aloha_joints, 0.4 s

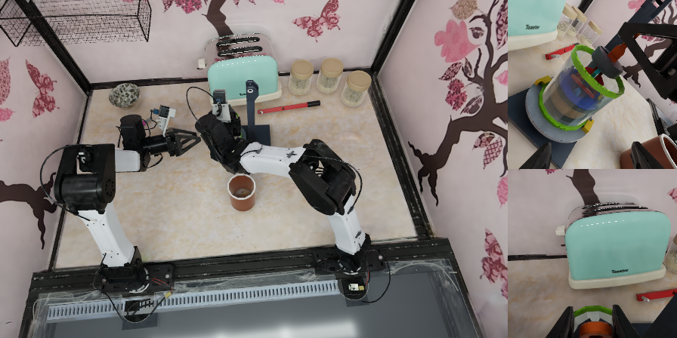R joints 52 118 80 16 51 18, 446 24 194, 97 -5 -23, -5 -100 -1, 34. L joints -1 116 52 37 71 -15, 403 128 116, 25 -95 -16, -71 -30 64, 65. Camera -133 -28 915, 45 -3 -89, -8 -100 -1
[-0.015, 2.016, 0.905, 0.642, 1.234, -0.268, 0.68, 0.903, 2.062, 1.393, 0.283, 0.883, 0.312, 0.36]

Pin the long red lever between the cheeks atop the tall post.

[-0.015, 2.016, 0.905, 0.642, 1.234, -0.268, 0.69, 0.949, 2.001, 1.339, 0.204, 0.931, 0.356, 0.35]
